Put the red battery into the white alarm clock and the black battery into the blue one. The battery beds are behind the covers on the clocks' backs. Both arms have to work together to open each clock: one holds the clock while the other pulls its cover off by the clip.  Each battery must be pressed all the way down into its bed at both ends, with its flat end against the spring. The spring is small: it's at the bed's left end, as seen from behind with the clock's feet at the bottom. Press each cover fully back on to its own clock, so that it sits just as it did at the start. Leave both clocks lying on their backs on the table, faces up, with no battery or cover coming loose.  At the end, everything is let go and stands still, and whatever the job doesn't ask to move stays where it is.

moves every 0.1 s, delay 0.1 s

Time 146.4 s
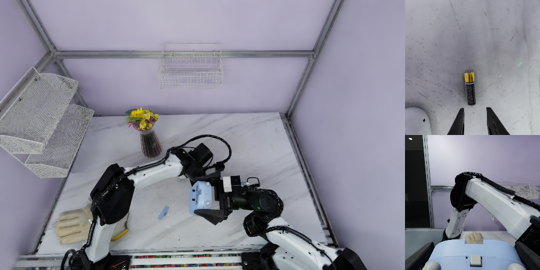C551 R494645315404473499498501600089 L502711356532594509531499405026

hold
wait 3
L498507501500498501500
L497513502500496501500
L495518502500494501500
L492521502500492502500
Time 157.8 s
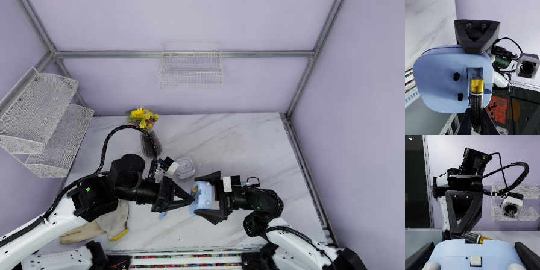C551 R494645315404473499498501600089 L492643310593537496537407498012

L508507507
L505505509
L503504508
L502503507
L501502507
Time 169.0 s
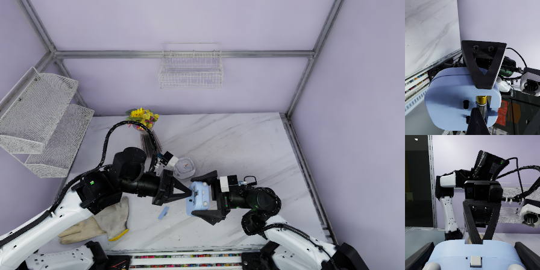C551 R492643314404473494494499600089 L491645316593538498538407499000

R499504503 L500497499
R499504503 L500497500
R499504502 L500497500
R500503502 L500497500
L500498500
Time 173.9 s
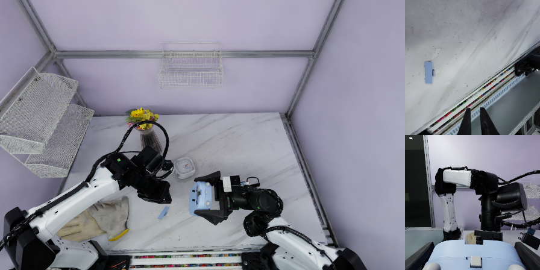C551 R494645315404473498498501600089 L470684325543590493584457466012

L476554505506508528500
L481538504505506521500
L482535503505505519500
L483531502504505518500
L483533500503505518500
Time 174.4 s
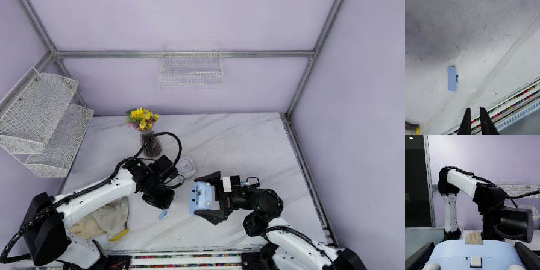C551 R494645315404473498497501600089 L466699327520598497588480457013

L483528498502503516500
L483524497501502513500
L485519496501502511500
L486519496500501510500
L486519495499501510500
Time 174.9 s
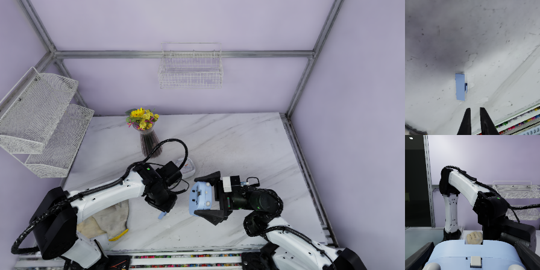C551 R494645315404473498497501600089 L465706329510599500588491453013

L486519494498501509500
L487518494498501509500
L486518493498501509500
L486516493498501509500
L486513493498501508500
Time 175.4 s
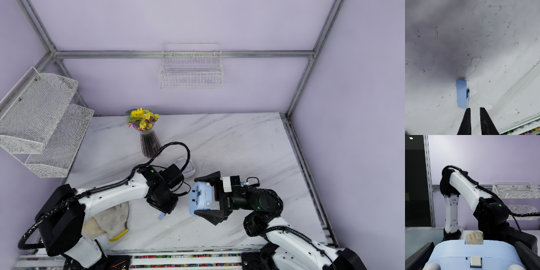C551 R494645315404473498497501600089 L465710329507600501588494452013

L486510492498501508500
L486508492498501508500
L486508491498501508500
L485508491497500508500
L487507492497500507500
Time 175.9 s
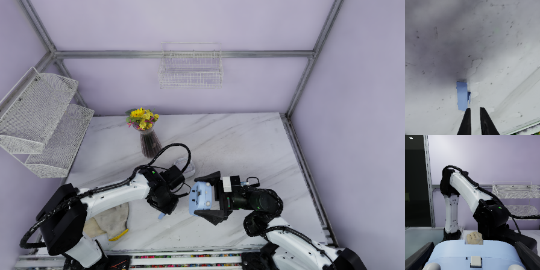C551 R494645315404473498497501600089 L465711329506600502587496452013

L490505494498500505500
L493502496499500503500
L496500498
hold
hold
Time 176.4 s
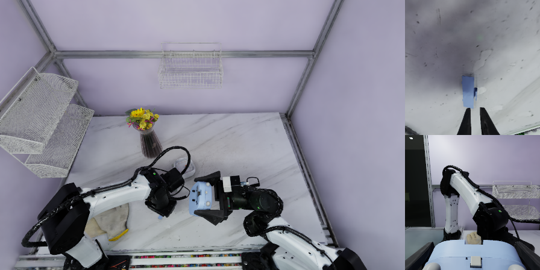C551 R494645315404473498497501600089 L461713327500600500587500452013

hold
L502499501
L502499501
L502499501
L501499501
L502499501
L501499501
L501499501
L501504501
L501509501500501499500
L501512500
L500512500500502500500
L500513500
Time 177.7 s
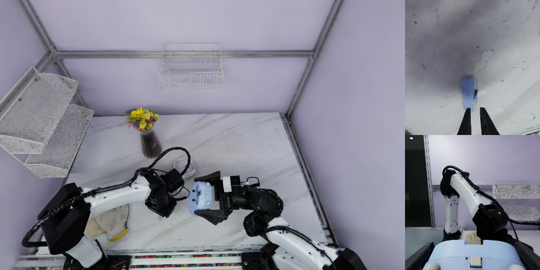C551 R494645315404473498497501600089 L462714327501600500587499451013

L501513500
L500514500
L500513500
L500513500
L500510499
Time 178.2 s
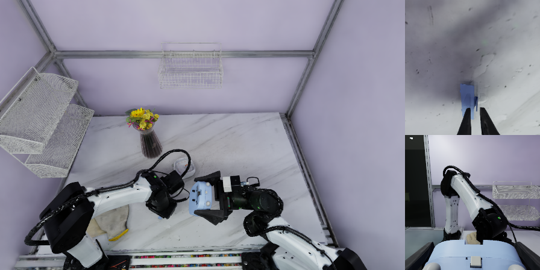C551 R494645315404473498497501600089 L462718328501600501587499451013

L499508499
L499506499
L499506499
L498506499
L498506498
L498505498
L499503499
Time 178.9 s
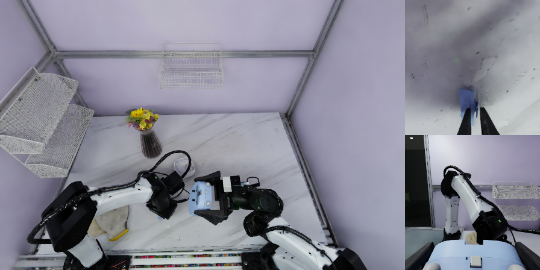C551 R494645315404473498497501600089 L462719328501600500587499450013

hold
hold
L500501500499500500495
L500501500499500500495
L500501500499500500495
L500501500499500500495
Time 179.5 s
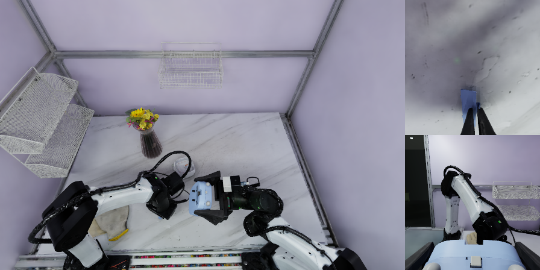C551 R494645315404473498497501600089 L461720328500600501587500450007

L500501500499500500495
L498502499
L498502499
L498502500
L498502500500500501507
L499502500
L499502499
L498502500
L498502499
L498502499
L498502499
L498502499
L498502499
L498502499
L498502499
L498502499
L498502499
L498492499
L498482499
L501463498498497494500
L504445498497494488500
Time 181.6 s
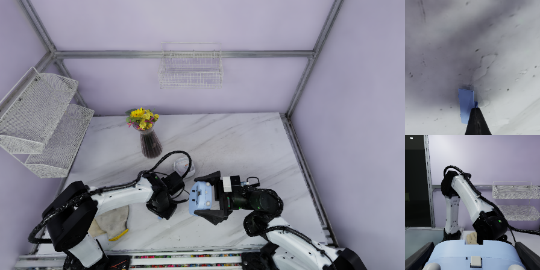C551 R494645315404473498497501600089 L461719327500600499586500450001

L511428497497491479500
L514417495497489475500
L516416489495488473500
L516419485493488474500
L516421483492488474500
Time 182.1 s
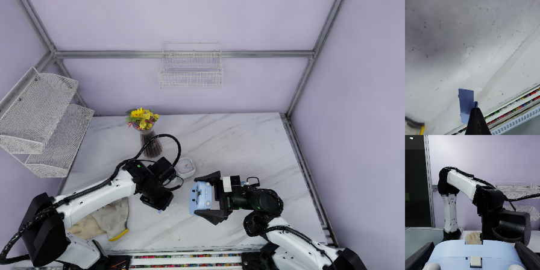C551 R494645315404473498497501600089 L464697327521598496589479458001

L517420482492488473500
L518418482492488472500
L519416481492487472500
L520416481492487472500
L521416481492488471500
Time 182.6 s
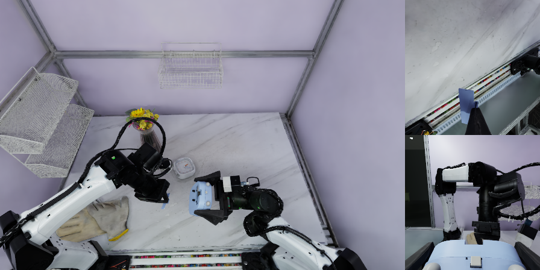C551 R494645315404473498497501600089 L470673323547588493584452474001

L522416480492488471500
L524416480493488471500
L531421481493488470500
L539425481494489469500
L536443486497492475500
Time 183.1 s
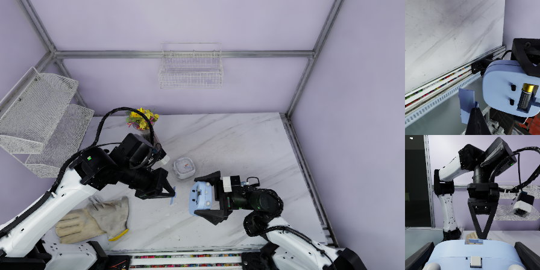C551 R494645315404473498497501600089 L480651318570572495571430493001

L529456492499494481500
L520467496501496485500
L515474498502497488500
L512479499503498491500
L511481499503498492500
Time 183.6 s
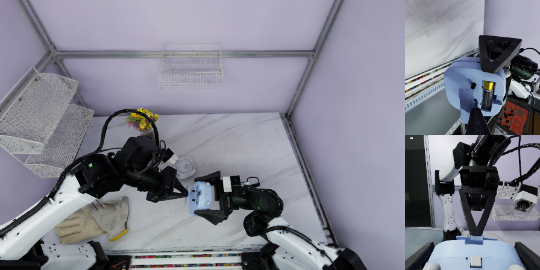C551 R494645315404473498497501600089 L489644316578562496562421500001

L511483499503499493500
L511483499503499493500
L509484498503499493500
L506483498504499493500
L504482498504499493500
